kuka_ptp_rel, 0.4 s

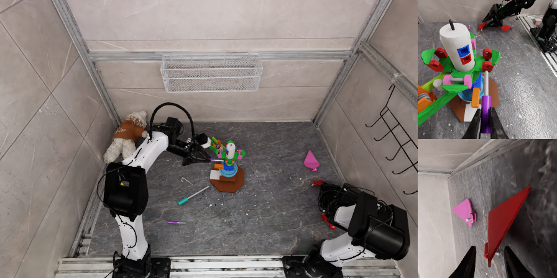R joints -32 89 15 38 -16 71, 306 -453 39, 81 -20 -55, -56 1 -83, 34. L joints -13 110 92 -58 60 74, 356 70 200, -10 -87 -48, -99 10 1, 10. Camera -122 67 897, 64 -1 -77, -1 -100 0

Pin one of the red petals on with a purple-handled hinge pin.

R: GRIP(32.1)
L: GRIP(0.0)
